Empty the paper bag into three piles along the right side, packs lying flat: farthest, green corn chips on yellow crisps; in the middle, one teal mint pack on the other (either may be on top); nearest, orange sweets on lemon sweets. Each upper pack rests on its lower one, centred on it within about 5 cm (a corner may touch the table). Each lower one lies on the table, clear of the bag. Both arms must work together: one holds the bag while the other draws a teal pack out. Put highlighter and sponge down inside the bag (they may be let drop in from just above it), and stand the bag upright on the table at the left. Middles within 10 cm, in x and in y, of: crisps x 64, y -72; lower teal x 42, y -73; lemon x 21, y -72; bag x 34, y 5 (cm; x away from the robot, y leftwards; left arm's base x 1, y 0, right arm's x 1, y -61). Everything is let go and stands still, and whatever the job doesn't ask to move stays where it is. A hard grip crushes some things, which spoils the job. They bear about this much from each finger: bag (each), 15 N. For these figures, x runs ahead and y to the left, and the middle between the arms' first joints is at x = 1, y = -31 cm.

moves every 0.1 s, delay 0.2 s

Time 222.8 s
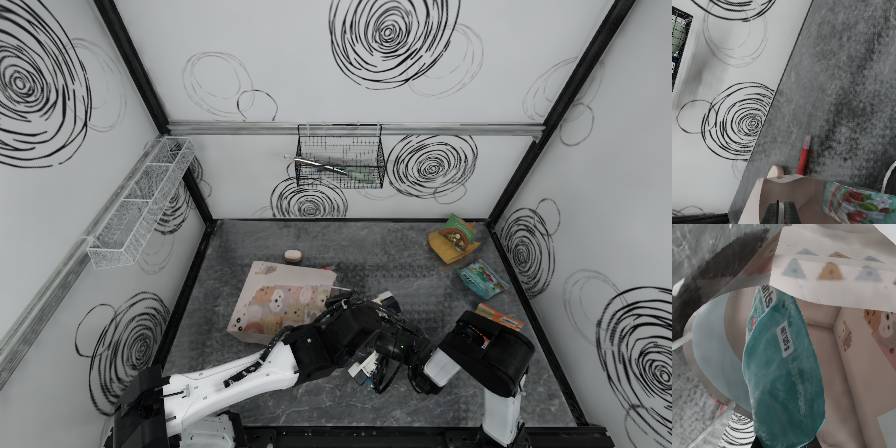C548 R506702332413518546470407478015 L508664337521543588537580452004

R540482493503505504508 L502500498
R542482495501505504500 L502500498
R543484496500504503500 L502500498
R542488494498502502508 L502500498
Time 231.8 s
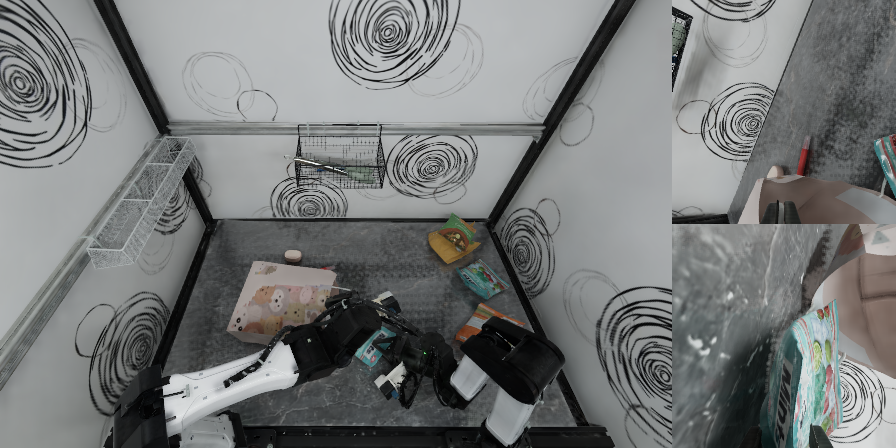C548 R526717325421542545464409521024 L508664337521543588537580452004

R499494501501499501495 L502500498
R499494502501500501495 L502500498
R500494502501500501495 L502500498
R500495501501500501495 L502500498
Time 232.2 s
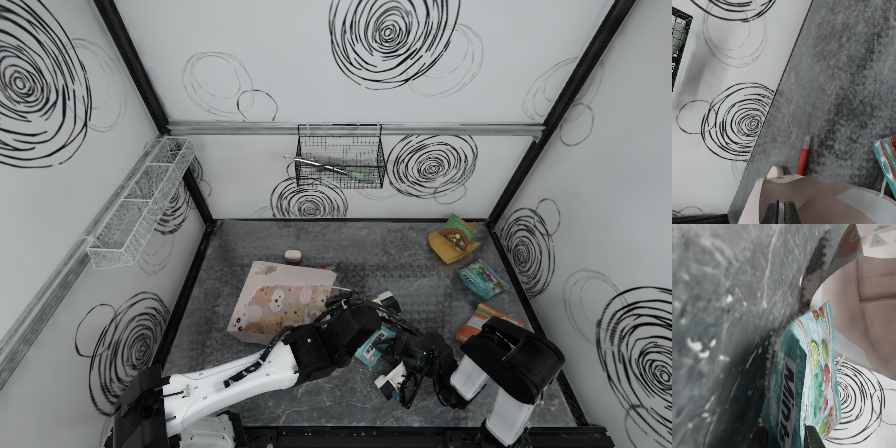C548 R525716325421541545464409521017 L508664337521543588537580452004

R500496501501500501495 L502500498
R500495501501500501495 L502500498
R500495501501500501495 L502500498
R500495502501500501495 L502500498
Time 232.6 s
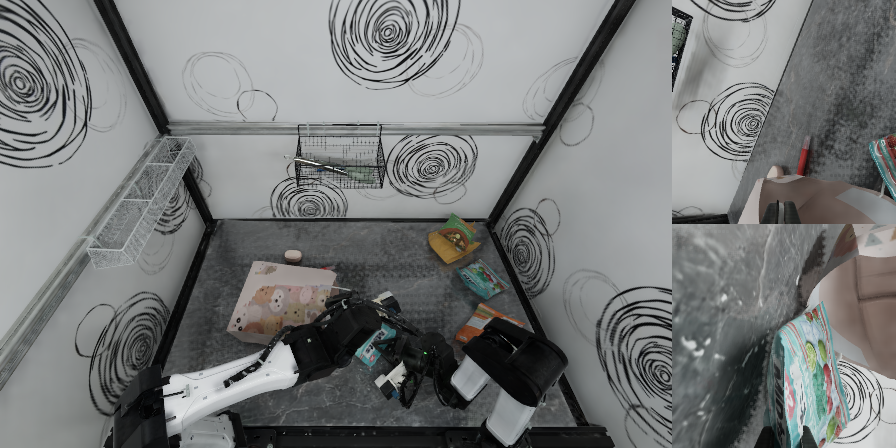C548 R525716325421541545464409521011 L508664337521543588537580452004

R499495502 L502500498
R499495502501499501508 L502500498
R499495502 L502500498
R499495502 L502500498
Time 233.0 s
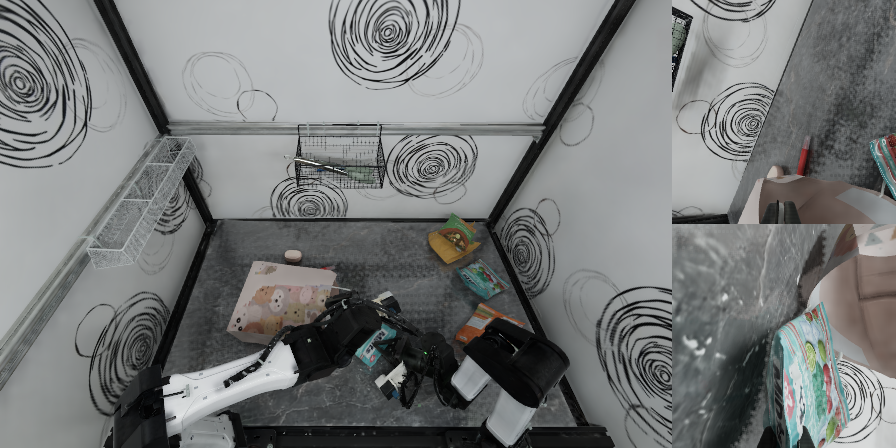C548 R526716325421542545464409521009 L508664337521543588537580452004

R498496502 L502500498
R498496502 L502500498
R498497502 L502500498
R498497502 L502500498
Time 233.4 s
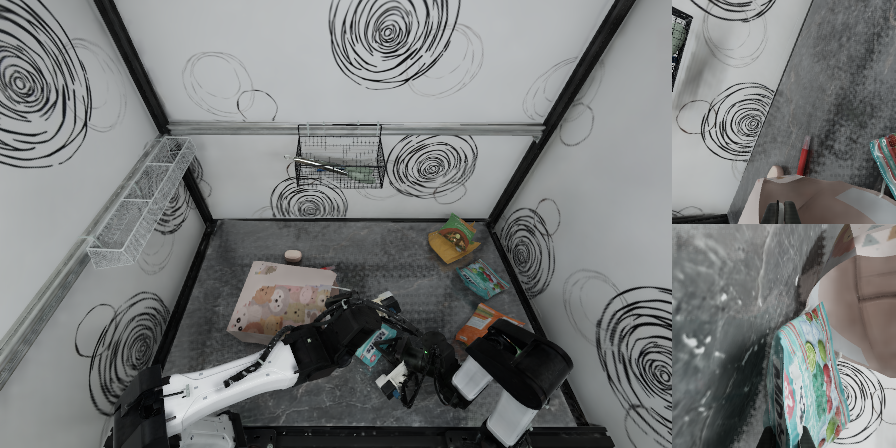C548 R526716325421542544465409522010 L508664337521543588537580452004

R498497502 L502500498
R499497502 L502500498
R499497502 L502500498
R499498501 L502500498
R499498501 L502500498
R500498501 L502500498
L502500498
L502500498
L502500498
L502500498
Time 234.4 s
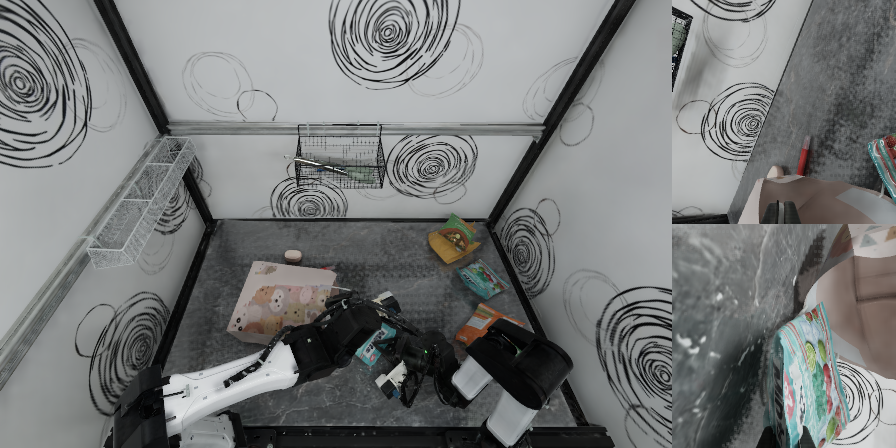C548 R525715325420541544465409521010 L508664337521543588537580452004

L502500498
L502500498
L502500498
L502500498
L502500498
R503488499501502500500 L502500498
R506476499501503501500 L502500498
R509468499501505501500 L502500498
R514476496497506499500 L502500498
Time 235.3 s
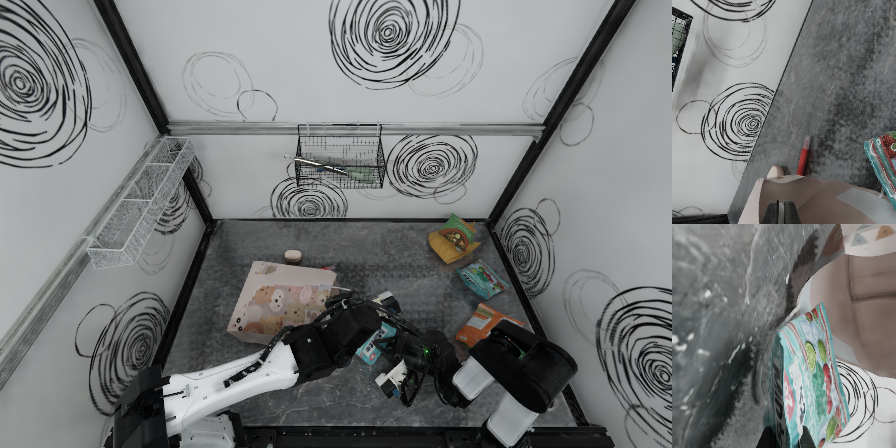C548 R525711326420538546467407518010 L508664337521543588537580452004

R523496505490513496500 L502500498
R530510514486519494500 L502500498
R534519525484525494500 L502500498
R535519531485528496500 L502500498
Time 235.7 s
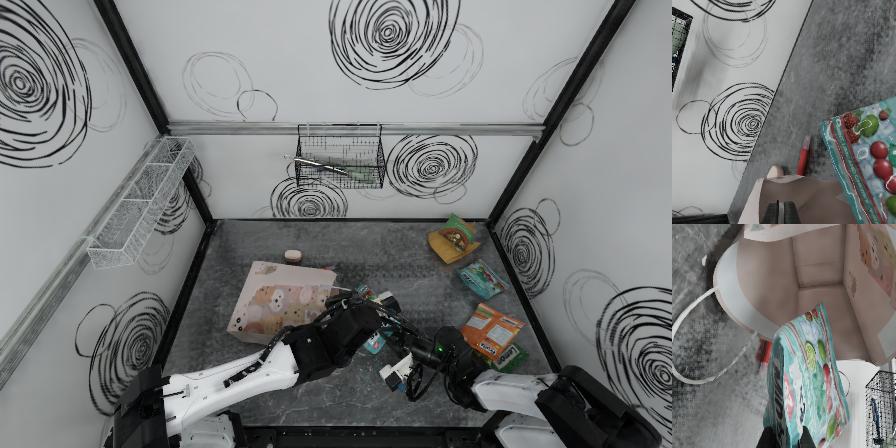C548 R529695328421528554474404512010 L508664337521543588537580452004

R536513535488530498500 L502500498
R537507536491531499500 L502500498
R539503535493531500500 L502500498
R540501534494531501500 L502500498
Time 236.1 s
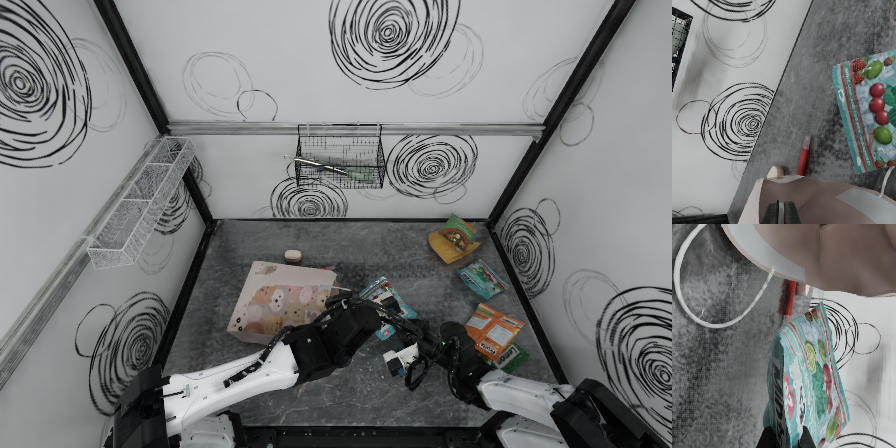C548 R538697337438536570476407527010 L508664337521543588537580452004

R541500533494532501500 L502500498
R542499532495532502500 L502500498
R543498530495532502500 L502500498
R545500529495532502500 L502500498
